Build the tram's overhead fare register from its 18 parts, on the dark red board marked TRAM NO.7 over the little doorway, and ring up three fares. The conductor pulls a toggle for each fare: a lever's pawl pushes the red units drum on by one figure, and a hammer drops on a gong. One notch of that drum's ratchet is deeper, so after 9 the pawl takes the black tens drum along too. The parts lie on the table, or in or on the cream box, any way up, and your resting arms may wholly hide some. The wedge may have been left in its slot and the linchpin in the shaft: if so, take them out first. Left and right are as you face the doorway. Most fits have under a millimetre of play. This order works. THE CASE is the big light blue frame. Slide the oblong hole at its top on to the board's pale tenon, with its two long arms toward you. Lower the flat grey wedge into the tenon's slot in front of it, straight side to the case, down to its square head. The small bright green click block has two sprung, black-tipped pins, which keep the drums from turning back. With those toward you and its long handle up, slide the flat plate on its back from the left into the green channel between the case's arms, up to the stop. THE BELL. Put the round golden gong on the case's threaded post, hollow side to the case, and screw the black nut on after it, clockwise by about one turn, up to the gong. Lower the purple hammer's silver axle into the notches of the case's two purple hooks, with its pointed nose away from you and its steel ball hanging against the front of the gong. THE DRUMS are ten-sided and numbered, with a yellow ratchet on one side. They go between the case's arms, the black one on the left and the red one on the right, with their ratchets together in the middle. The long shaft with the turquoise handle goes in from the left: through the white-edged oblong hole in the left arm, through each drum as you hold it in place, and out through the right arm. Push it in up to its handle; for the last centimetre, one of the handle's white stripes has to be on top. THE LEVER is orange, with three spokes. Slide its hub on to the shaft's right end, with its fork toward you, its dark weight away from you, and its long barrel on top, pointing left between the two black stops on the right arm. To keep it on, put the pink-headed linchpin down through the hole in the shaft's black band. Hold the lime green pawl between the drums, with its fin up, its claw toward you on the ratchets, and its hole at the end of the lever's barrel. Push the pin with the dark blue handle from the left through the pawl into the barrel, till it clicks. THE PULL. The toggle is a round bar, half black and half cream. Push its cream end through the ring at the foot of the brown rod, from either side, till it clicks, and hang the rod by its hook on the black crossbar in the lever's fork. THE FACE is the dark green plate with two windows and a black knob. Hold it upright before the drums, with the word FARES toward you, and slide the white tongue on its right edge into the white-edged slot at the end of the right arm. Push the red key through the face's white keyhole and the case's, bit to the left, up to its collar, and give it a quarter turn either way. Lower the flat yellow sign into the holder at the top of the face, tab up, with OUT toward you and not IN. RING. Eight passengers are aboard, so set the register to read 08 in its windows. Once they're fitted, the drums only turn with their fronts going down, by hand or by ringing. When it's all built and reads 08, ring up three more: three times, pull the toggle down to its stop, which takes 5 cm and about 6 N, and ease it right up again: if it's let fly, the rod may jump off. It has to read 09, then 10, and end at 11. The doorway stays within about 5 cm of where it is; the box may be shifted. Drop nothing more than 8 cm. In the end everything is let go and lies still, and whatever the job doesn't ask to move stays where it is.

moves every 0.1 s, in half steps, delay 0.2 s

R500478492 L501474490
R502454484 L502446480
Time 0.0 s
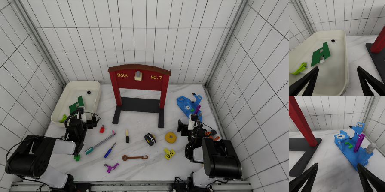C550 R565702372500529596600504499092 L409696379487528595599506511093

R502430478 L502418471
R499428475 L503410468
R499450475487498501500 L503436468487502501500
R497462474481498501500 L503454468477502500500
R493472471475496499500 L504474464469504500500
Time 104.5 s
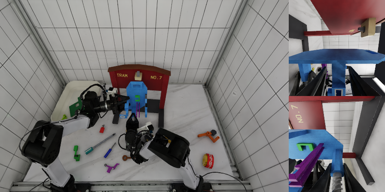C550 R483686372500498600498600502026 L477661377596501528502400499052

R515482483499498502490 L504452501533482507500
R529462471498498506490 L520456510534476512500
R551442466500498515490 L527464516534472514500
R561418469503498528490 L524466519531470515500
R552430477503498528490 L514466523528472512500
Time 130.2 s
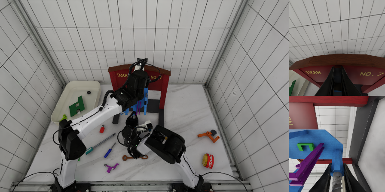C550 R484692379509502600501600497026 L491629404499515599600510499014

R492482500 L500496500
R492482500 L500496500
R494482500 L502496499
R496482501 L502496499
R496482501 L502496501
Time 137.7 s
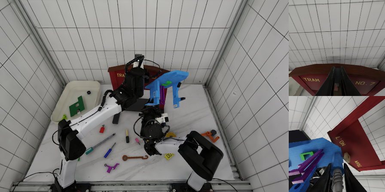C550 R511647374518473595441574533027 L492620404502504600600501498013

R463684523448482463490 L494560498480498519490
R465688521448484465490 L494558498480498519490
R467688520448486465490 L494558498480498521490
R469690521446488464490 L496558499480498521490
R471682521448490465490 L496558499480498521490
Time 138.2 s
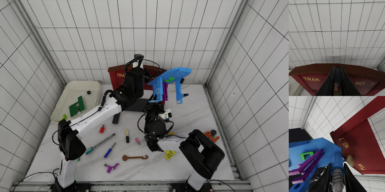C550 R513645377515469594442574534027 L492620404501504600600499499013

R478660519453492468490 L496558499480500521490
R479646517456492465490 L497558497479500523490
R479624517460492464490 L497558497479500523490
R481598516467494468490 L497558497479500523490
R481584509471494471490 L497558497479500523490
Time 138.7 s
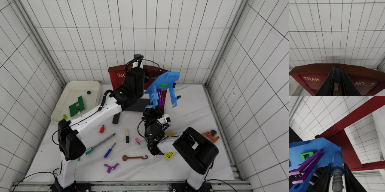C550 R509663378506481598450585519027 L491620404501504600600498499013

R484578506473496472490 L497558497479500523490
R487578503475496472490 L496558499479500523490
R489576501475498472490 L497558497479500523490
R493570502476500475490 L497558497479500523490
R496566501478500475490 L497558497479500523490
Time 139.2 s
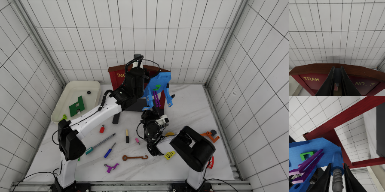C550 R506670379500487599457589511027 L491620404501504600600498499013

R493568502476500473490 L497558497479500523490
R491574502475498470490 L497558497479500523490
R489576501476498468490 L497558497479500523490
R490572499475498470490 L496558499479500523490
R490568499477498471490 L497558497479500523490
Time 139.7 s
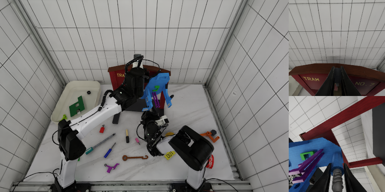C550 R505672380499489599458590510027 L491620404501504600600498499013

R492560498478498473490 L497558497479500523490
R492560498478498473490 L496558499479500523490
R492560498478498473490 L496558499479500523490
R492558498478498473490 L496558499479500523490
R492554498480500476490 L497558497479500523490
R498542499484502483490 L497558497479500523490
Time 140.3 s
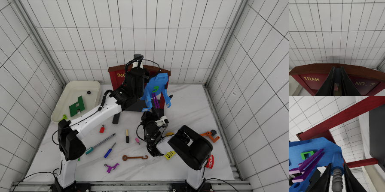C550 R505675380498492600462592506027 L491620404501504600600498499013

R506530502489504489490 L497558497479500523490
R510518503493506494490 L497558497479500523490
R510508503496506499490 L496558499479500523490
R510502503 L496558499479500523490
R508498502 L497558497479500523490
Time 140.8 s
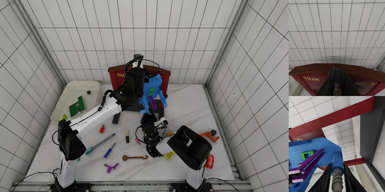C550 R503681379495500600471596499027 L491620404501504600600498499013

R506494502 L496558499479500523490
R504492501 L496558499479500523490
R502494501 L496558499479500523490
R502494501 L497558497479500523490
R500494500 L497558497479500523490
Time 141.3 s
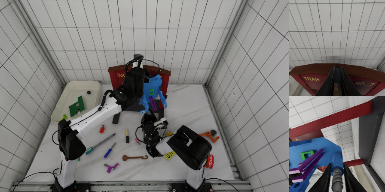C550 R503682379497501600472596498027 L491620404501504600600498499013

R500494500 L496558499479500523490
R498494501 L496558499479500523490
R499494502 L497558497479500523490
R499494502 L496558499479500523490
R498494499 L497558497483502522490
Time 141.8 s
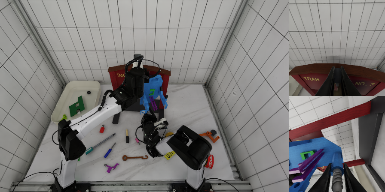C550 R504682379497501600471596498027 L491620404501504600600498499013

R498494499 L495556496486502519490
R498494499 L495556496489504518490
R499496502 L498556499491506518490
R498496501 L499556502493506519490
L501554502493508519490
L503556503493508519490
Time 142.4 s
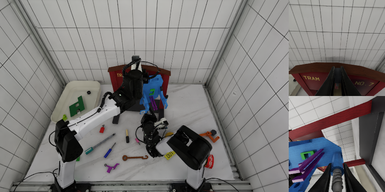C550 R504681379497501600470596499027 L490621403502500600600494498013

L505554504493508519490
L505554504495508519490
L505554505495510519490
L507554506492508521490
L508554508487506523490
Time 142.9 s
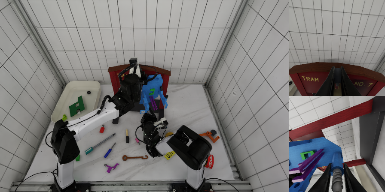C550 R503681379497500600470595499027 L490621402504494600599490496013

L507554510485504525490
L507554510483504524490
L507554510483504524490
L507556510483504524490
L507556510483504524490
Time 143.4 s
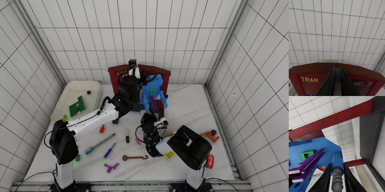C550 R503681379497500600470595499027 L490621402506491599599490493013

L506554510483504522490
L506554510483502522490
L506554510484502520490
L506554510484502520490
L506556510484502520490
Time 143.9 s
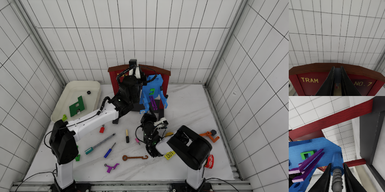C550 R503681379497500600470595499027 L490621402506490599599491493013

L506554510484502520490
L500500500500500500490
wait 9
L503488497
L506472493
L505458489
L500444485
R499478483501500496490 L491434473503504497490
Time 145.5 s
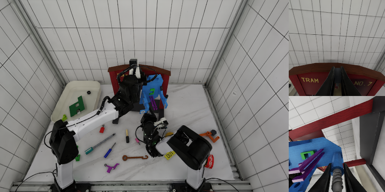C550 R503681379497500600470595499027 L490620402506492600599493493013

R495456465500502492490 L482418460505508495490
R477448450500506484490 L459412453507516498490
R461452439500510477490 L435394444511522497490
R461474452498508477490 L433394444512518495490
R449506467496506468490 L415400439511516499490
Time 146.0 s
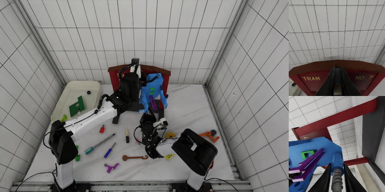C550 R502675375500499600471596501027 L491623402512501599599500488013

R436526478496506462490 L402406442510514501490
R442528486495502465490 L404406448511508499490
R459528491493498471490 L407404453511496497490
R487522494492496475475 L406404457511486497490
R486522498492494475475 L403404461511482497490
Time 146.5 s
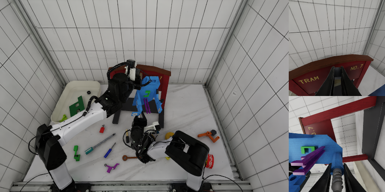C550 R493673369507497600477597504026 L490623397534503594594501466013

R484522498494494478475 L403404461509480496490
R484522498494492478490 L403402461509480496490
R484522500493492479490 L403402461509480496490
R484522500493492479490 L403404461509480496490
R484520500495492482490 L403402461509480496490
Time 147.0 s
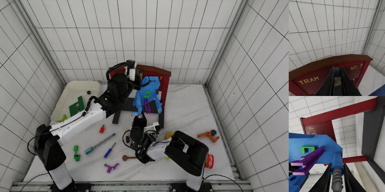C550 R494673369509497600479598504026 L490623397535503594594502465014

R484518500495492482490 L403404461509480496490
R482518499494490484490 L403402461509480496490
R484518500494490484490 L403404461509480496490
R484518500496490486490 L403404461509480496490
R500500500500500500490 L500500500500500500490
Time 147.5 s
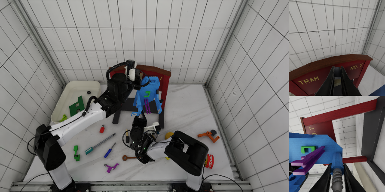C550 R494673369509497600481598504026 L490623397535503594594502465014

hold
L503492503
L503490503
L501490502
L499490502
L499490502
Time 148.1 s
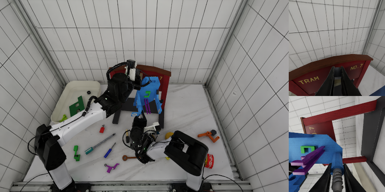C550 R494673369509497600481598504026 L490623397535503594594502465014

L499490502
L499490502
R508502502 L499490502
R518506503 L499490502
R528508506 L499490502
R536510506 L499492502
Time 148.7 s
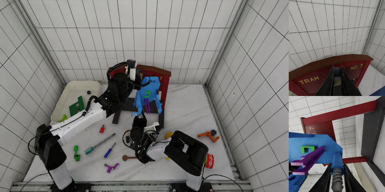C550 R494674369509497600481598504026 L490623397534504594594502466014

R543508508 L499492502
R548502507 L499490502
R543496508502504507490 L499490504
R540490507504508509490 L499488504
R540486507505512512490 L499488504
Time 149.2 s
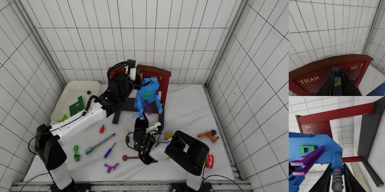C550 R495677369503499600486599502026 L491623397534504594594503466014

R540486507503514511490 L499486504
R538486506503514513490 L499484504
R538486506503514513490 L498482506
R536486506504514514490 L499480504
R534488505504514514490 L499476504505500495490
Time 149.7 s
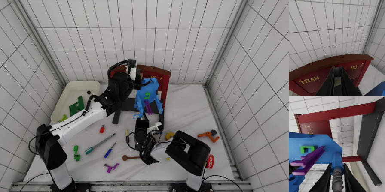C550 R496677369502499600487599501026 L491623398534506594594503466014

R532488505504514514490 L502474501505502495490
R530490504503514513490 L502472499505502495490
R528492504503514513490 L502468499507502496490
R524492503503512513490 L502466499507502496490
R516490500504510514490 L503464497510502494490
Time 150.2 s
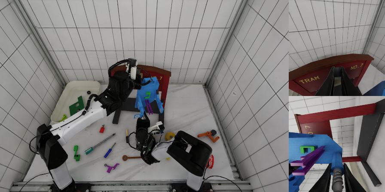C550 R497677369501499600488599501026 L491623398534507594594503466014

R493484490506500514490 L501460496510502494490
R486482490507496512490 L501456496510504494490
R484484491507494510490 L502454494510504494490
R487486494506494508490 L502452494512504495490
R492490498503496505490 L502448494512504493490
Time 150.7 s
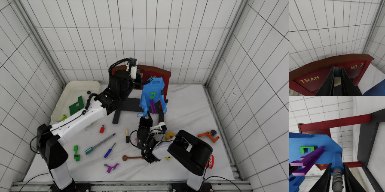C550 R502678371509500600486599502026 L491623398533509594594503466014

R494496498 L502446492512504493490
L502444492512504493490
L500440492515504492490
L500438492515504492490
L501438490515504490490
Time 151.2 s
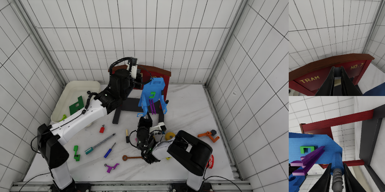C550 R501676370508498600483598503026 L491623398533511594594504466014

L501438490515504490490
L501438490515504490490
L501438490515504490490
L501438490517504490490
L501438490517504490490
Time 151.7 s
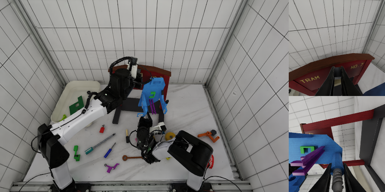C550 R501676370508498600482598503026 L491623398533512594594504466014

L501440490517504490490
L500440492515504490490
L500442492515502490490
L500442492515502490490
L500444492515502490490
L498444491515502490490
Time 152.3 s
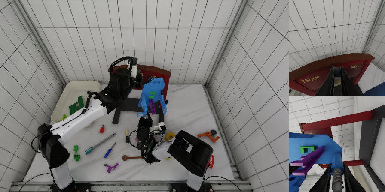C550 R501676370508499600483599503026 L491623398533512594594504466014

L498446493513502489490
L498446493514502487490
L498448493514502487490
L498448493514502487490
L498450493514502487490
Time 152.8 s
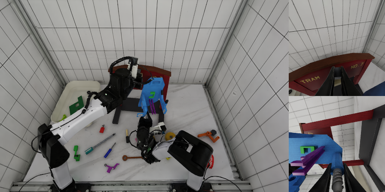C550 R501676370508499600483599503026 L491623398533512594594506466014

L498450493513502489490
L497450495511502489490
L497452495511502489490
L497452495511502489490
L498452493511502489490
L498454493511500489490
L497454495511500489490
L495454496511500489490
L495454496514498487490
L495454496514498487490
L495456496514498487490
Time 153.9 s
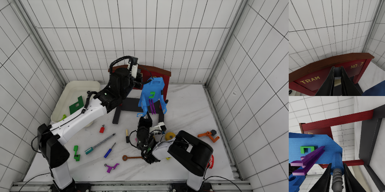C550 R501676370508499600483599503026 L491623398534513593593506465014

L495456496514498487490
L495456496514498487490
L495456496514498487490
L495456496514498487490
L495456496514498487490
L494456498514498487490
L494456498514498487490
L497458497512498487490
L497458497512498487490
L496458499514498487490
L496458499514498487490
L496458499511498489490
L496458499511498489490
L500500500500500500490
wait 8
R508502502
R515504506
R523506508 L500500500501496498490
R529510508 L500500500501492498490
R528512506 L500498500501488496490
R520514502 L500498500499484496490
R510512501 L500496500500480494490
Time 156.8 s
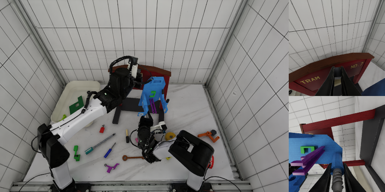C550 R502676371507498600482598504026 L491623398534513593593506465014

R511512499 L500494500500478492490
R513512499 L499492502500476492490
R513512499 L499490502501474490490
R510510501 L499488502501474490490
R506504502 L499486504503474488490
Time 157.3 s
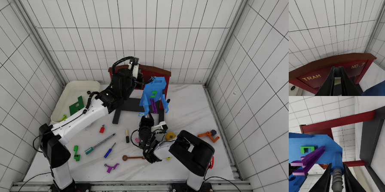C550 R503676371507498600482598503026 L491623398528513595595506471013

L501484504503474488490
L501480504506474487490
L501478502508472488490
L499476502508472486490
L501530513494476498490
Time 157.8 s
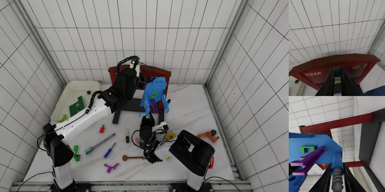C550 R504677371507498600483598503026 L491619397520512597598503479013

L522674554462482531490
L568784598438486558490
L600834617426492571490
L604836618426492571490
L601832615426494571490
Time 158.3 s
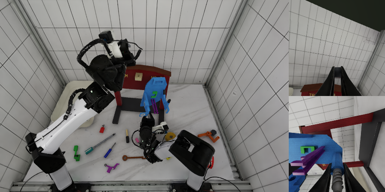C550 R504677371507498600483598503026 L479575383510474596595473483013

L599830613428494571490
L597818608431494570490
L584786592436496565490
L566736568445498555490
L546680544457500544490
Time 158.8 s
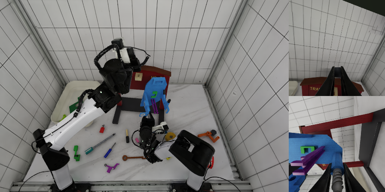C550 R504677371507498600483598503026 L485591390510485598597480487013

L530628527468500535490
L519588516476500527490
L510558509481500522490
L503536503487500515490
L502522501490500512490
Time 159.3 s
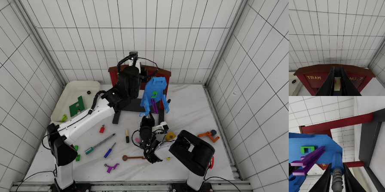C550 R504677371507498600483598503026 L491612397510502599599493490013

L500516500493500509490
L500514500493500509490
L500514500493500509490
L500512500494500507490
L502508501496500505490
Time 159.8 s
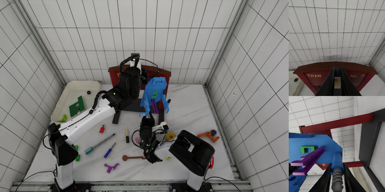C550 R504677371507498600483598503026 L492615397510506599599496490013

L502504501
hold
hold
hold
L500496500
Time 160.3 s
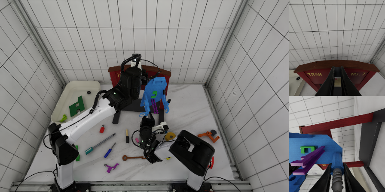C550 R504677371507498600483598503026 L492617397510509599599499490013

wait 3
L499488489
L499476481
L488470468499504502490
L477466456499506504490
R478498488497506497490 L451466451496514507490
R455496475494514492490 L429456449494522507490
R451494476492514492490 L435456457497522503490
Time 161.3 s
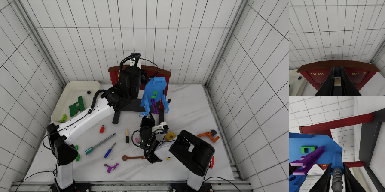C550 R504677371507498600483598503026 L491616396509510599600500491013

R437504480493520488490 L429466464495526505490
R437530489489526480490 L434490463492532508490
R438540493487528478490 L446510464488536513490
R436554499488528476490 L448518463487540511490
R444562507490532476490 L455520460487544509490
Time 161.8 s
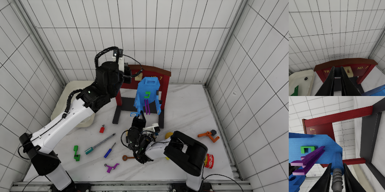C550 R492675368515500599484599503026 L475608390519513597598503480013

R457562511491530479490 L467524462490540507490
R478568521492526477490 L471538463490544506490
R495562526493524479490 L477546464491546504490
R500550523494520484490 L484540469491540502490
R506534524495514488490 L494530469496536499490
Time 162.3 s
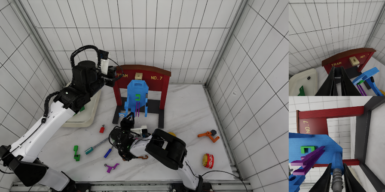C550 R482683371529501596494600500026 L462613388535522591593505463013

R510516524496508491490 L503522468499534496490
R508514523498506493490 L500524469499530496490
R504516522496502491490 L497512474504526495490
R498518516498500493490 L503496476505520495490
R493518509496500493490 L505492474508518494490
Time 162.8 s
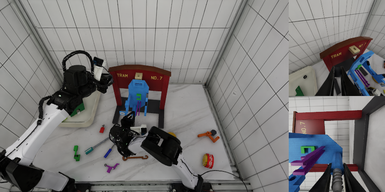C550 R484686376536501593496600500026 L457623387548529583586502450013

R490518506496498493490 L505490476508516494490
R488518505496498493490 L500496477507514496490
R489518503498498493490 L499496481505514495490
R491518504498498493490 L499498481505514495490
R491516504498500493490 L499494481507512496490
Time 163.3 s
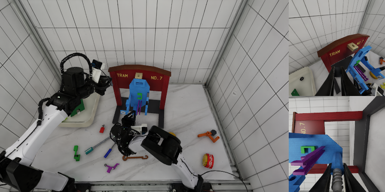C550 R484686377537501593497600500026 L456627386553529579583500444013

R496510501 L502492480507510496490
L504484478507510496490
L504480478507508496490
L503480480509506496490
L503480480509506496490
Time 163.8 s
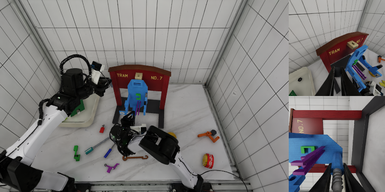C550 R483689377536501593500600499025 L456629386556530577581499442013

L502482484507506498490
L503488490504504499490
hold
hold
L499504502
